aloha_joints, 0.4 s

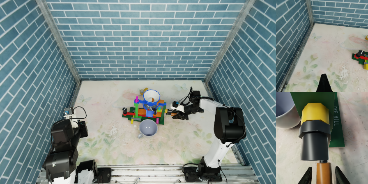R joints -1 107 67 -43 -44 -80, 349 -195 79, 10 70 -71, 99 -15 0, 39. L joints 11 29 55 -57 -1 -1, 187 343 296, 84 18 -51, 21 -98 0, 0. Camera -126 62 903, 64 -1 -77, -1 -100 1
[0.185, 0.500, 0.952, -0.990, -0.022, -0.013, 0.00, -0.023, 1.866, 1.164, -0.746, -0.773, -1.396, 0.41]

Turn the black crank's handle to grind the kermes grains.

[0.185, 0.500, 0.952, -0.990, -0.022, -0.013, 0.00, -0.023, 1.866, 1.161, -0.745, -0.773, -1.396, 0.32]
